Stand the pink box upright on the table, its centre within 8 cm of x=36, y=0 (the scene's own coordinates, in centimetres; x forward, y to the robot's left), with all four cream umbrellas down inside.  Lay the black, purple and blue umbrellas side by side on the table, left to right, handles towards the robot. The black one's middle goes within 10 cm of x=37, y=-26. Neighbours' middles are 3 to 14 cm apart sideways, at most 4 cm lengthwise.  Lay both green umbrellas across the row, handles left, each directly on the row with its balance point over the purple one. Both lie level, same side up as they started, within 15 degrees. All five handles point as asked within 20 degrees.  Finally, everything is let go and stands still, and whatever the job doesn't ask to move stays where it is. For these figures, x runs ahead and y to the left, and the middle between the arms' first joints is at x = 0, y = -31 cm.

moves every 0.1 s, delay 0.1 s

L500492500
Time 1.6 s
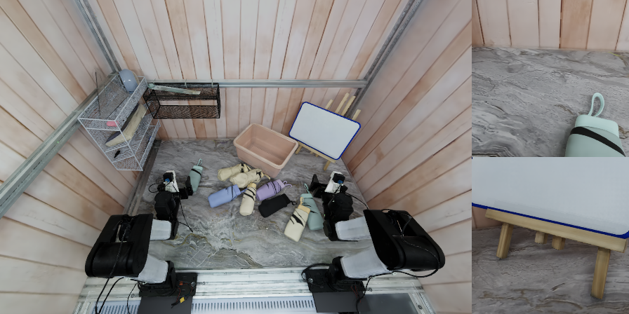C551 R602666358521509597598503479085 L434669359492517598600498508085

L500484500
L500466500
L500451502
L501448503498500500500
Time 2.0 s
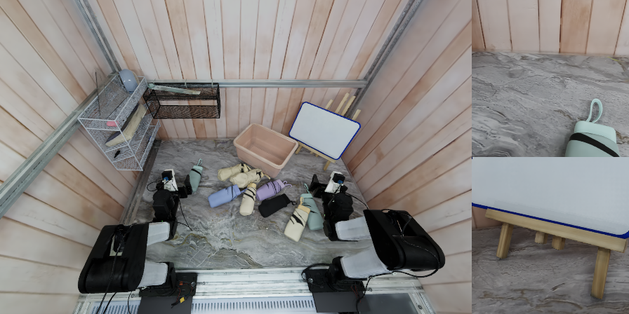C551 R602666358521509597598503479085 L434662359492515599600498508085

L501456502492500500500
L503479503481500501500
L505496504474501502500
L508512505467502503500
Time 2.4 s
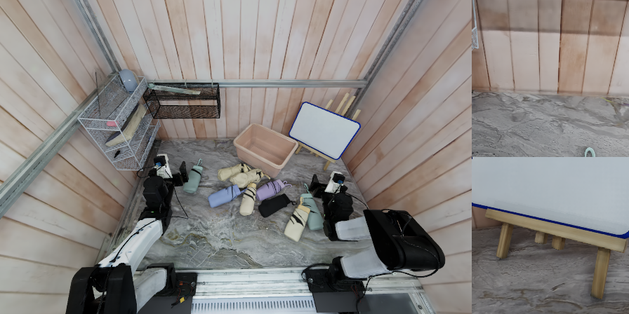C551 R602666358521509597598503479085 L434642361492514599600498508085

L509521504463502504500
L509528505459503505500
L510534504457504505500
L509538501455504505500
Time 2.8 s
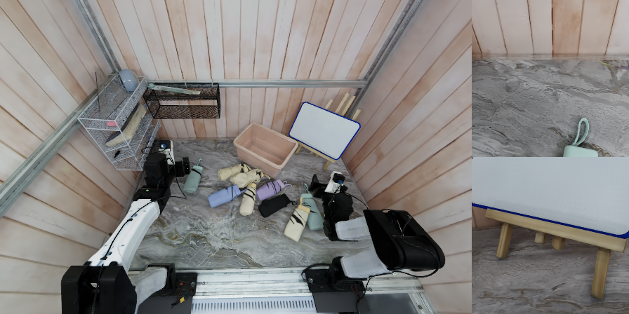C551 R602666358521509597598503479085 L437641367494542590600503505085

L510538498454505505500
L511537496454506504500
L511535494454507504500
L511534490456508503500
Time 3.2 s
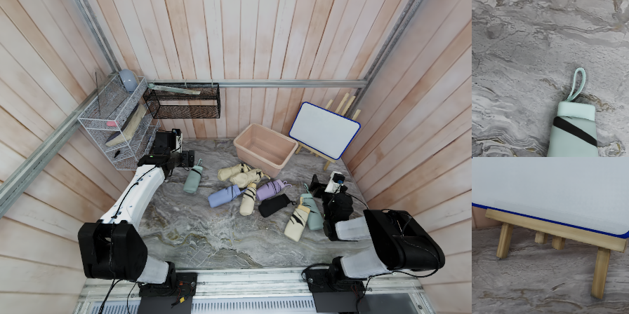C551 R602666358521509597598503479085 L440648374495574568600507499085

L511532487457508502500
L511528483460508500500
L511524482463508499500
L510520479468507499500
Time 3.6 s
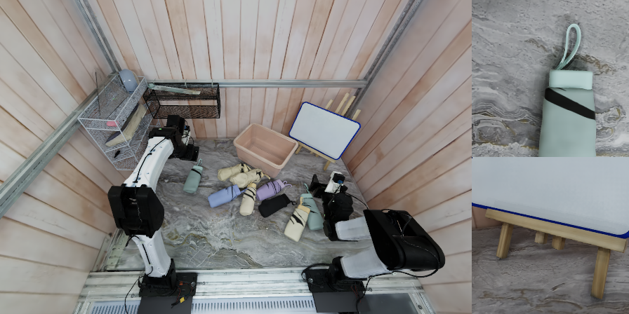C551 R602666358521509597598503479085 L443655379497592539599508490085

L509516477472506499500
L508513476478504499500
L507510478482503498500
L505507479486502498500
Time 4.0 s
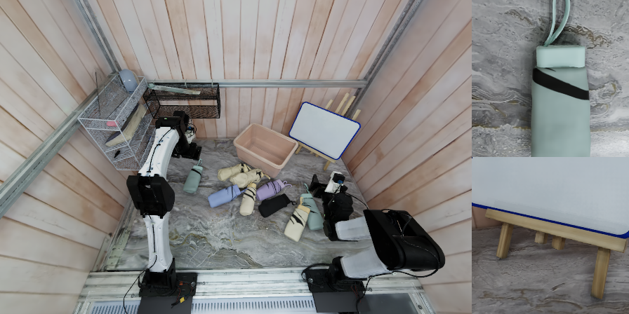C551 R602666358521509597598503479085 L444658379498598520599505485085

L504505484490502499500
L504505485492502499500
L504505488494501499500
L504505490494501499500
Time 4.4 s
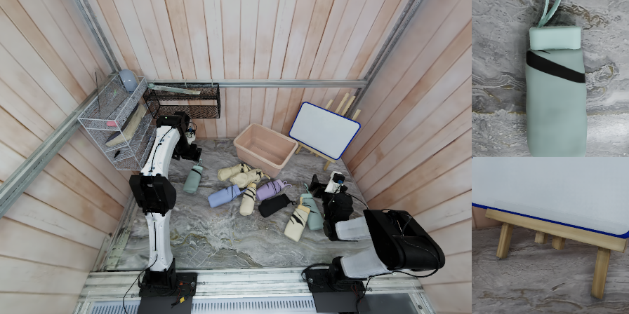C551 R602666358521509597598503479085 L444659377498599515599504483085

L503504492495501499500
L503504495496501499500
L502502498
hold
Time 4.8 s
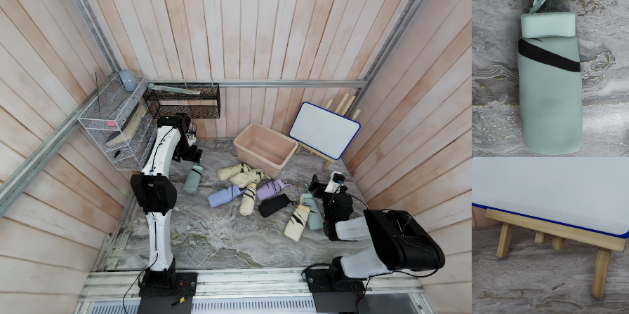C551 R602666358521509597598503479085 L445660374499599510598502482085

hold
L500499502
hold
hold
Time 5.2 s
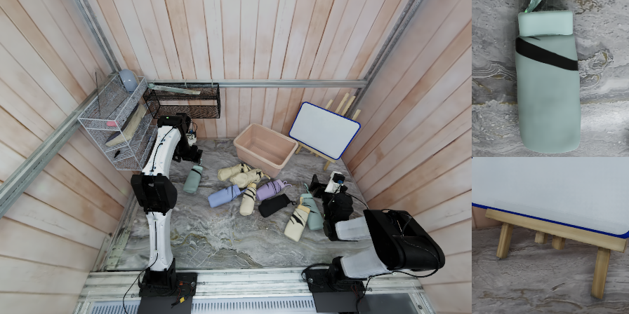C551 R602666358521509597598503479085 L445660374500600510598502482085

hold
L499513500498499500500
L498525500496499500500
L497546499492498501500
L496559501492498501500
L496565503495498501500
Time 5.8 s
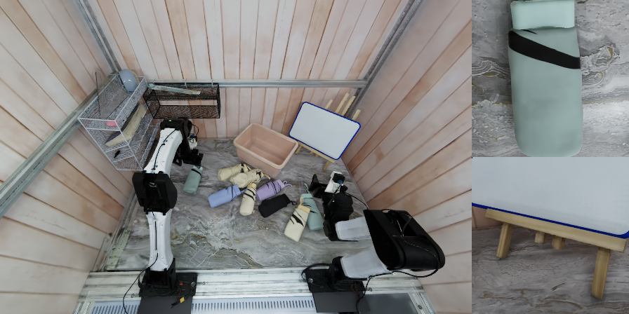C551 R602666358521509597598503479085 L445668373499600503598501482085

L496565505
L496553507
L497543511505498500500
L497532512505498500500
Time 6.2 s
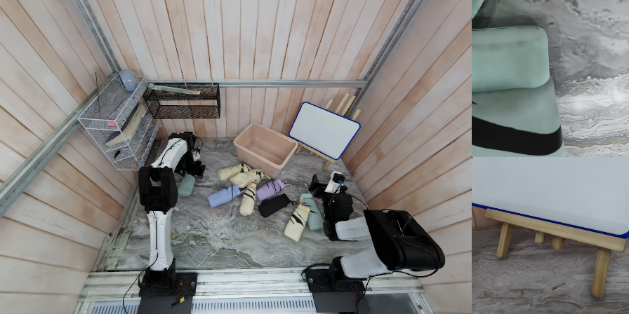C551 R602666358521509597598503479085 L445687371499600496598500482085

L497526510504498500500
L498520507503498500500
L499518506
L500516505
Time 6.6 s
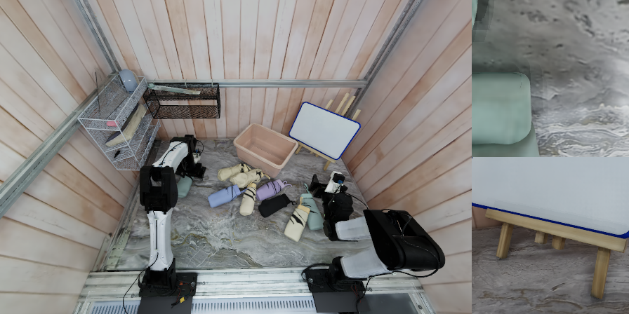C551 R602666358521509597598503479085 L445691372498600498598502482085

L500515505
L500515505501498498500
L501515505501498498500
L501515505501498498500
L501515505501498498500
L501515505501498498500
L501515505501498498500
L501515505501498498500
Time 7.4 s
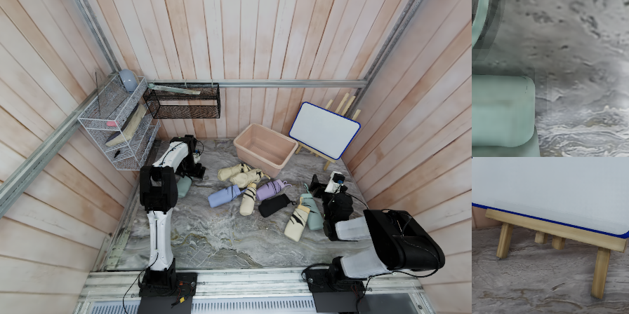C551 R602666358521509597598503479085 L444691372497600498598503482085

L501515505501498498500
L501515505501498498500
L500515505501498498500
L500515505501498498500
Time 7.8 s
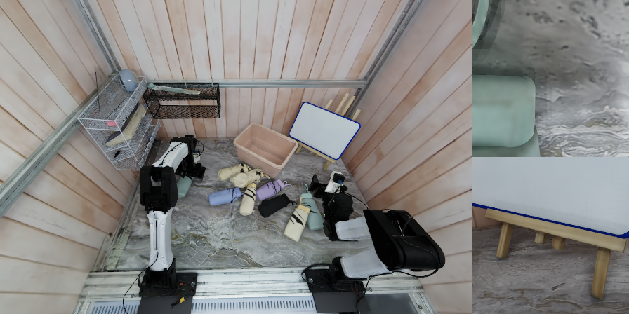C551 R602666358521509597598503479085 L444691372497600499598503482085

L501515505501498498500
L501502505501499498500
L501489505501499498500
L499466503
L496445500
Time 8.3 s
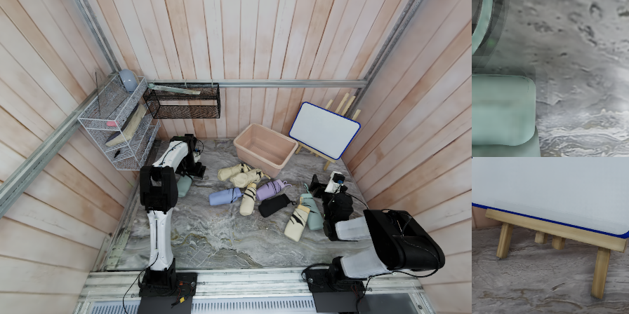C551 R602666358521509597598503479085 L445689374498600500598502482085

L478456486499502499500
L461479471496506500500
L461517466493505500500
L471531478497504500500
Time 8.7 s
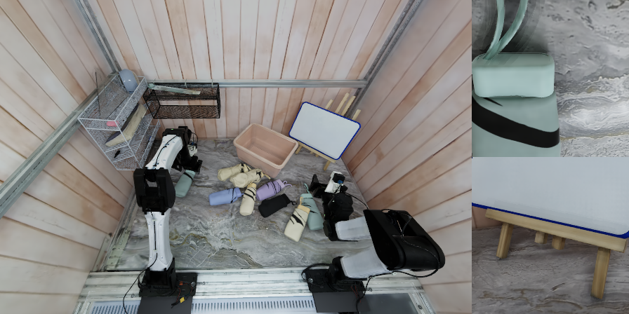C551 R602666358521509597598503479085 L440681372499600500598501480085

L488531495503504500500
L498527506507504500500
L500517511508502500500
L500512510507501500500
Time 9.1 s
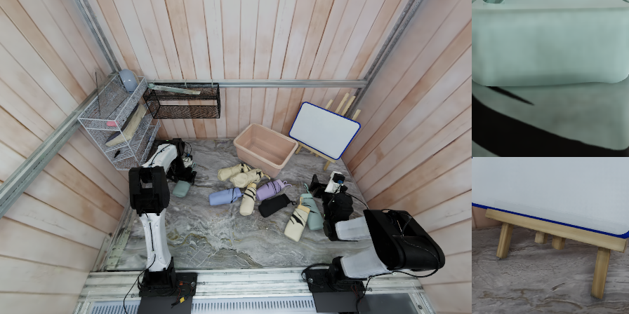C551 R602666358521509597598503479085 L434693367499600494597499478085

L500506507506500500500
L500503503504500500500
hold
L500497500
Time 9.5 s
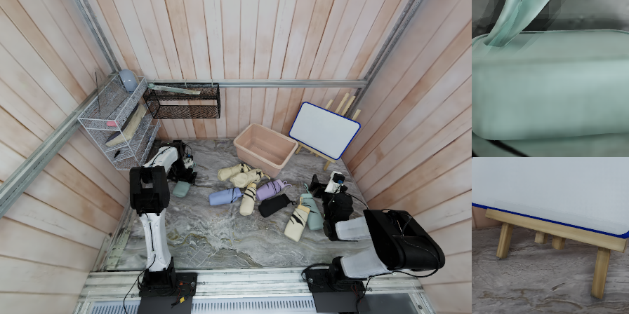C551 R602666358521509597598503479085 L434696369499600499597501477085

L500497499
L500497498
L500495499
L500493500
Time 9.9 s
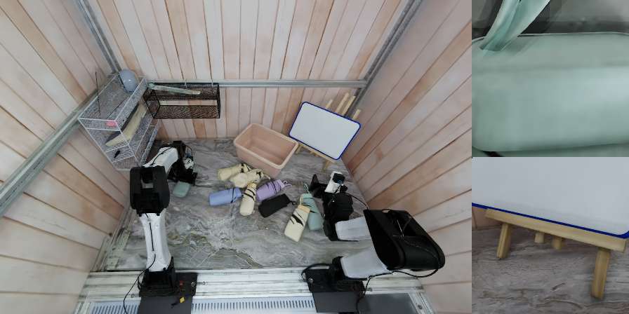C551 R602666358521509597598503479085 L434697368499600499597501477085

L500493501
L500494501
L500495501
L500498501
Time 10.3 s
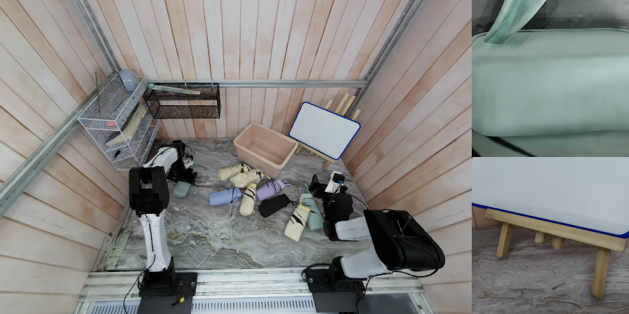C551 R602666358521509597598503479085 L434696369499600500597501477085

hold
hold
hold
L500501500499500500460
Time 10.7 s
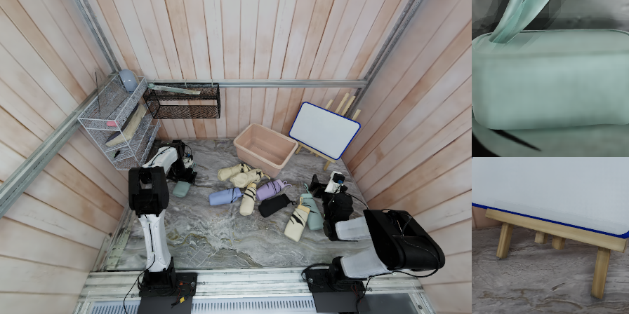C551 R602666358521509597598503479085 L434695369499600501597501477085

L500500500499500500460
L500500500499500500460
L499501500500500501460
L499501500500500501460
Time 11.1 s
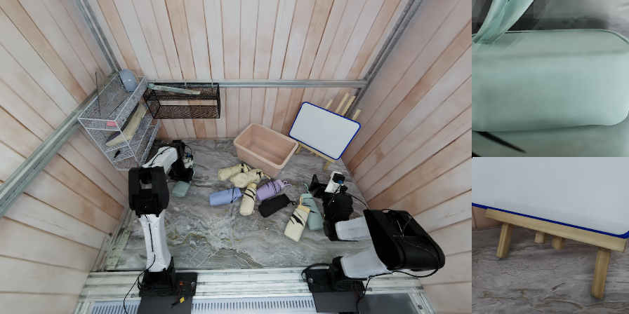C551 R602666358521509597598503479085 L434695369500600501597500477047

L499500500500500501460
L499501500500500501460
hold
L499487500
L499474500
L507452494500496500490
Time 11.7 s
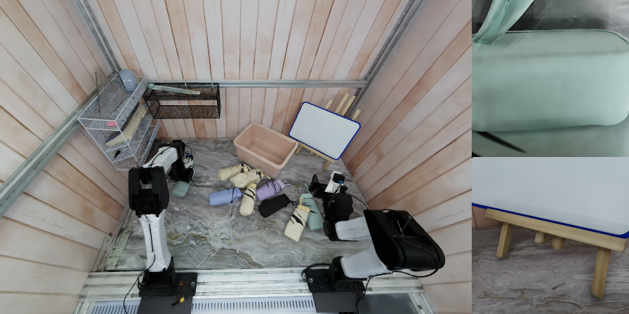C551 R602666358521509597598503479085 L434695369500600500597500477047

L514436487500492500490
L533442466500482500490
L549453449500473500490
L559471436499466500490
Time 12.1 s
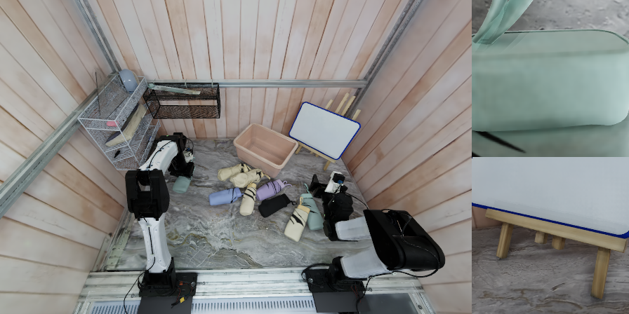C551 R602666358521509597598503479085 L440680365499600502599501484047

L561485435498461500490
L558492439499456500490
L557494444500454500490
L557492447502453500490
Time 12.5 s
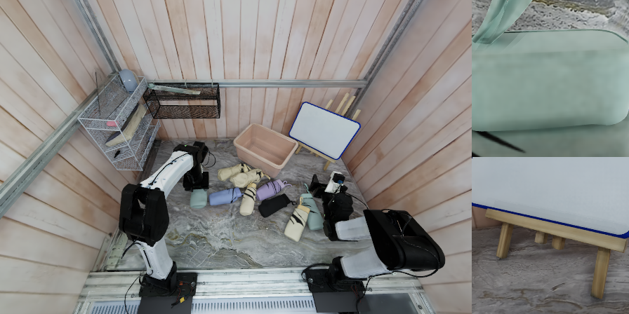C551 R602666358521509597598503479085 L462675343498600498599502513047

L557491448503452499490
L557492446502451499490
L556493445502451499490
L551505449501453500490
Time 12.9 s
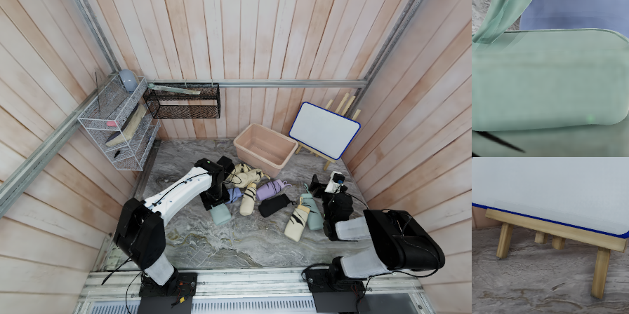C551 R602666358521509597598503479085 L483672324499600499588502548047

L545517453500455500490
L527535470500464500490
L515547485500473500490
L506550498500482500490
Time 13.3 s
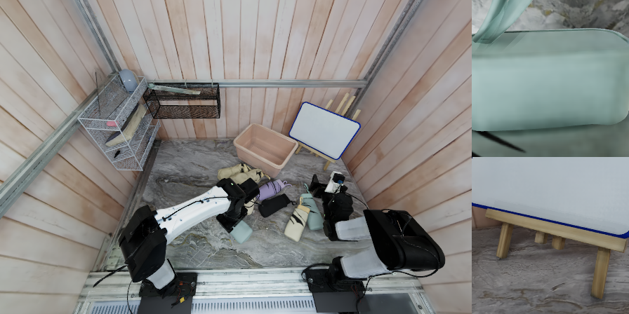C551 R602666358521509597598503479085 L497677309499600499569502573047

L504548504501488499490
L505538506501493499490
L504530505501495498490
L503519505501497499490
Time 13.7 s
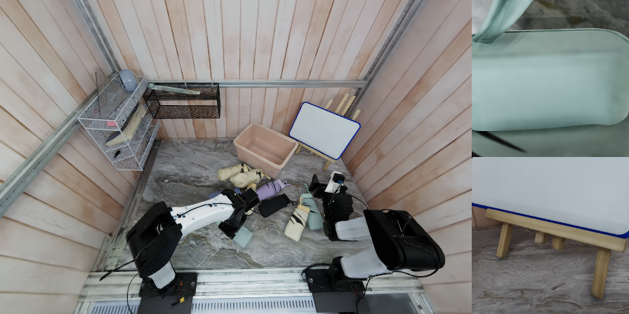C551 R602666358521509597598503479085 L498690308498600498560502580047

L500512503
L499508501
L497508500499498501490
L496508499498498502490
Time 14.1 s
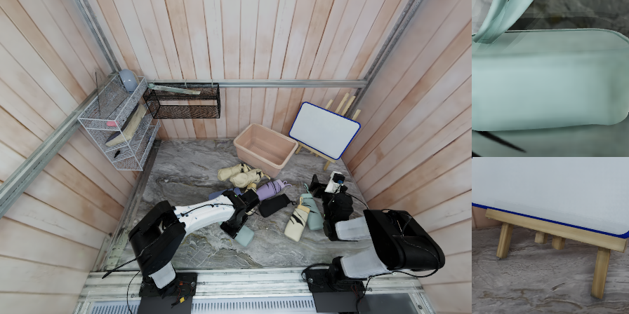C551 R602666358521509597598503479085 L499692309501600500560499580047

L495508498498498502490
L495507497498498502490
L496504498
L498501500
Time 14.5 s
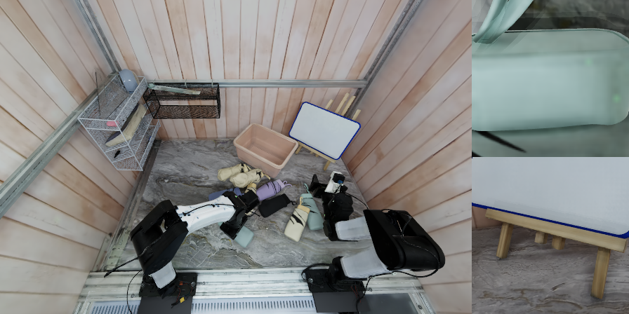C551 R602666358521509597598503479085 L498694309500600499559501581047

hold
L500500500500500500520
L500500500500500500520
L500500500500500500518
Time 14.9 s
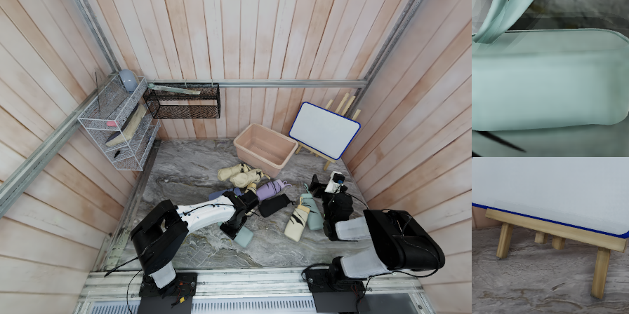C551 R602666358521509597598503479085 L498694309499600499559501581056

hold
hold
hold
L500486500500500500495
L500472500500500500495
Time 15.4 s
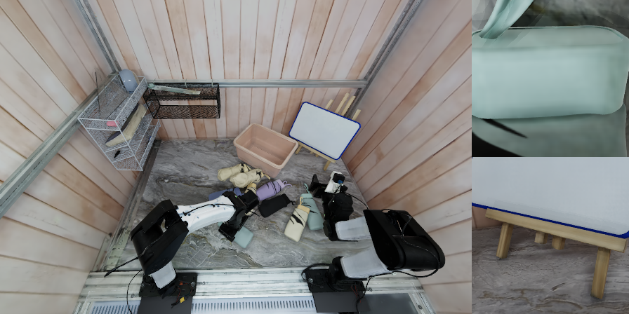C551 R602666358521509597598503479085 L498694309499600499558501581064

L504450510503500500500
L508432520507499499500
L513426538513498499500
L512430549516498501500
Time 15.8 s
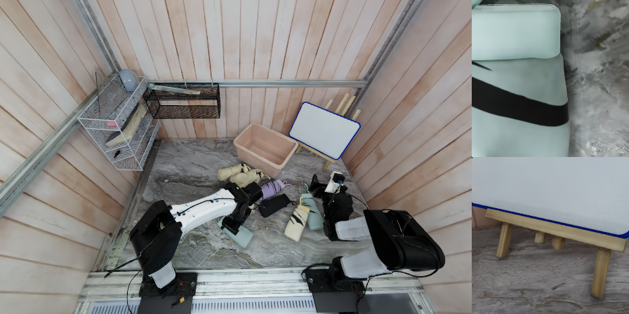C551 R602666358521509597598503479085 L503681314502600503558496581061

L512440557519497503500
L512452562519497505500
L513462566520497506500
L516464570522497505500
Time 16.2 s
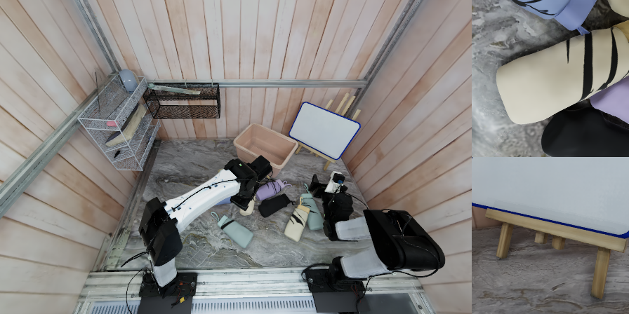C551 R602666358521509597598503479085 L512660333507597523553477582061

L519471575524497504500
L522477579526498503500
L521488575525498503500
L520493572524498503500
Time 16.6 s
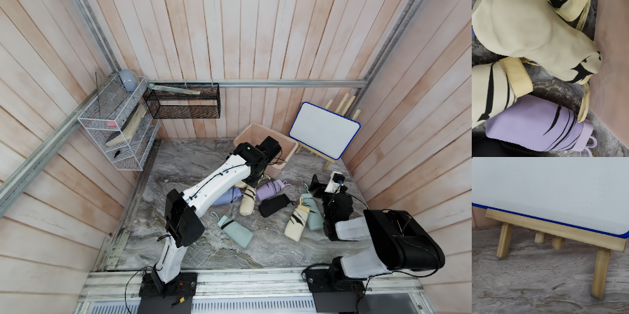C551 R602666358521509597598503479085 L520652356506590544549459577061

L516493558520498502500
L514490547518499501500
L507489529513500501500
L504488517510500501500
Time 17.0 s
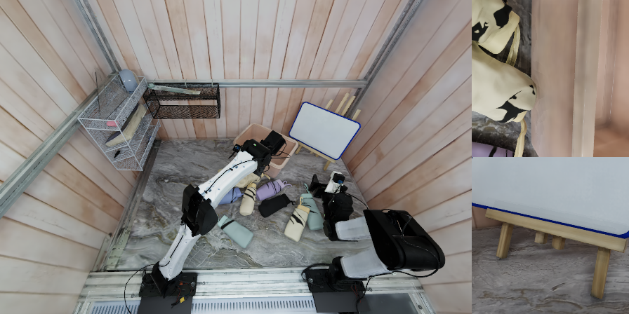C551 R602666358521509597598503479085 L525653372504582557548448571061

L502490511507500501500
L501491510506500500500
L502492509506500500500
L502493508505500501500
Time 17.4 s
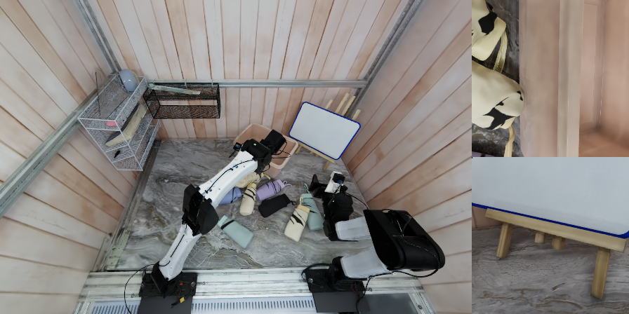C551 R602666358521509597598503479085 L525652373504580560548446569061

L501494506504500501500
L501496504
hold
hold
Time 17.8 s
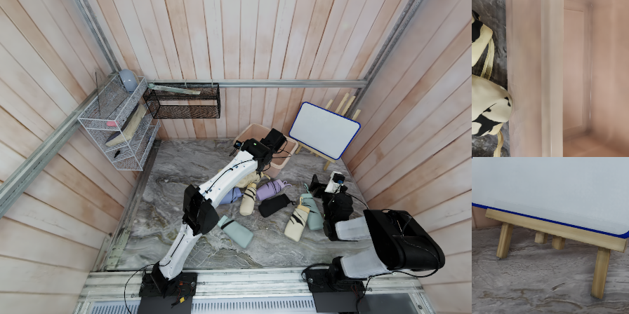C551 R602666358521509597598503479085 L525650375503578563548444567061

hold
hold
hold
hold
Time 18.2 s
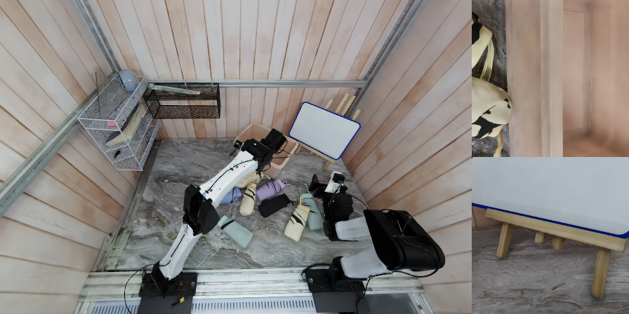C551 R602666358521509597598503479085 L526650376503577563549444567061

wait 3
L499508508
L498515516
L498526528
L497534536
L499535536
L502532532500502498500
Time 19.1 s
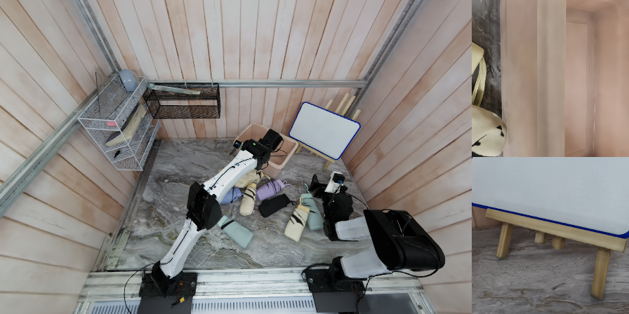C551 R602666358521509597598503479085 L524659384501578563548444568061

L506524525500503497500
L508518521501503497500
L507511515501503497500
L504509510500503498500
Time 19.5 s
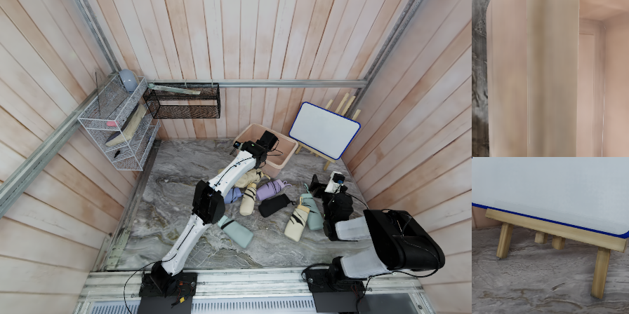C551 R602666358521509597598503479085 L524668392501577563548444567061

L503505505
L502501504
L502500502
L502500501
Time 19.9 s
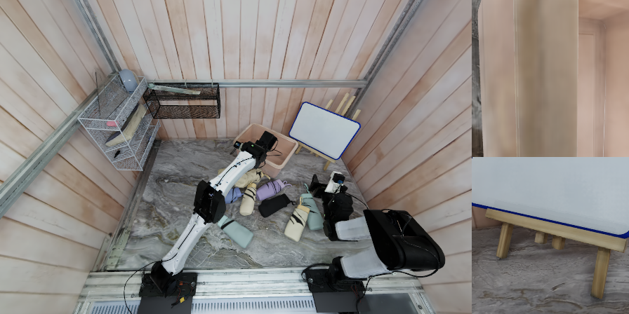C551 R602666358521509597598503479085 L525670394502577564549444567061

L502501501
hold
hold
hold
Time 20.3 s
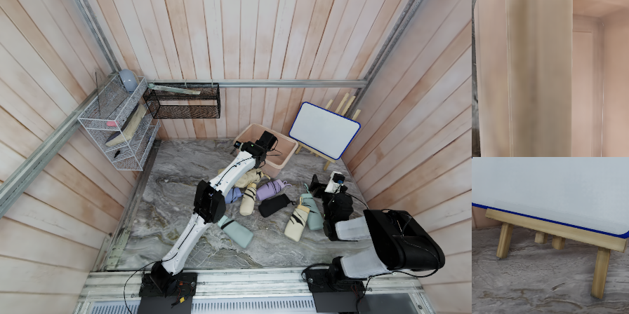C551 R602666358521509597598503479085 L525670394503577563549443566061

hold
hold
hold
L500500500500500500460
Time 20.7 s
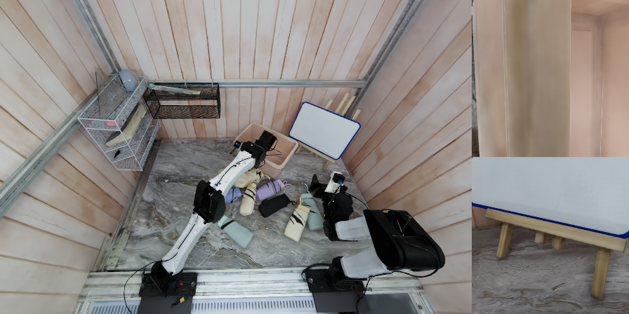C551 R602666358521509597598503479085 L525670394504577563549443566061

L500500500500499500460
L500500500500499500460
L500499500500499500478
L502497503502499498487
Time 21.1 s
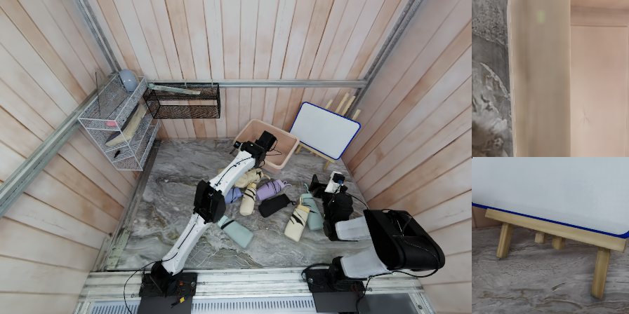C551 R602666358521509597598503479085 L525671394503578562550445567014

L501495501502499499487
L501496501501499499487
L500495500
L500495500
